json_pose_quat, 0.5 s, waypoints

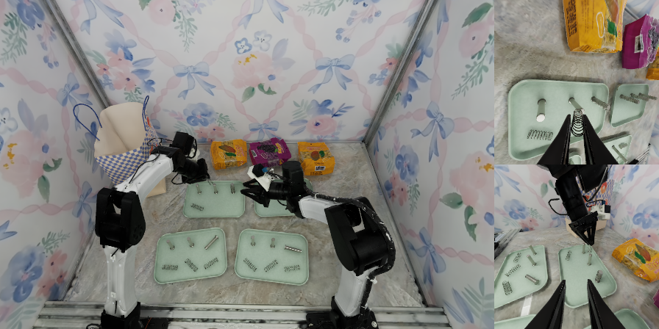R 396 -40 156, 29 92 -25, 95 -31 -3, 31. L 497 116 100, 30 -38 -88, 8 -90 42, 16. Camera -103 -56 878, 64 1 -76, -3 -100 -3
{"right": {"position": [0.396, -0.040, 0.156], "rotation": [0.369, -0.644, -0.457, -0.491], "gripper": 0.031}, "left": {"position": [0.497, 0.116, 0.100], "rotation": [0.207, 0.966, 0.074, 0.139], "gripper": 0.016}}

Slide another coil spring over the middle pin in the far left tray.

{"left": {"position": [0.498, 0.110, 0.099], "rotation": [0.207, 0.965, 0.076, 0.141], "gripper": 0.000}}
